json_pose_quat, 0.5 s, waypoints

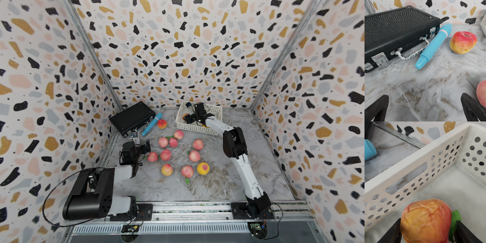R 610 5 50, 59 50 -63, 61 -79 -5, 65. L 365 316 81, 91 2 -42, 5 -100 5, 94. Camera -57 65 790, 64 -2 -77, -1 -100 2
{"right": {"position": [0.610, 0.005, 0.050], "rotation": [0.162, -0.857, -0.282, -0.399], "gripper": 0.065}, "left": {"position": [0.365, 0.316, 0.081], "rotation": [0.008, 0.841, 0.033, 0.540], "gripper": 0.094}}

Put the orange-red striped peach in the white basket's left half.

{"right": {"position": [0.634, 0.006, 0.024], "rotation": [0.156, -0.855, -0.267, -0.417], "gripper": 0.043}}
